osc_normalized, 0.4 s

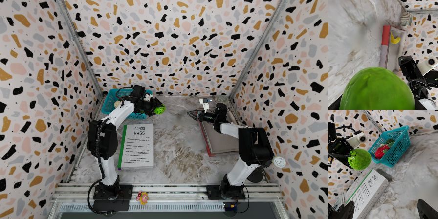R 414 -134 183, 40 90 -15, 63 -39 -67, 83. L 429 62 202, 26 -78 -57, 17 -55 82, 68. Camera -136 54 862, 65 -2 -76, 0 -100 2

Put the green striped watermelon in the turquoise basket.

[0.071, -0.205, -0.040, -0.075, 0.304, -0.338, -0.39, 0.154, 0.144, -0.025, 0.258, -0.283, -0.240, -0.24]
